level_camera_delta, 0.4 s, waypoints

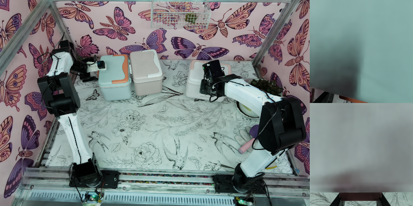R 263 714 568, 12 81 58, 98 0 -20, 42. L -313 720 683, 44 80 40, 8 41 -91, 69. Camera 842, -1 83 56, 100 1 0

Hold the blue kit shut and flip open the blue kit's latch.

R500500500500500500458 L500500498499498500501
